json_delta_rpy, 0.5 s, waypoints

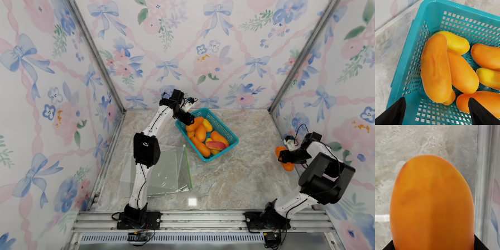R 292 -490 66, 26 0 -96, -3 -100 -1, 66. L 520 71 160, 34 -45 -83, -68 -72 11, 81. Camera -113 73 882, 63 0 -78, 0 -100 0

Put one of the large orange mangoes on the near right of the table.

{"right": {"position": {"x": 5.2, "y": 6.5, "z": 3.9}, "rotation": {"roll": 1.8, "pitch": -1.9, "yaw": 1.2}, "grip": 0.66}, "left": {"position": {"x": -0.2, "y": -0.2, "z": 0.1}, "rotation": {"roll": -0.1, "pitch": 0.1, "yaw": 0.0}}}
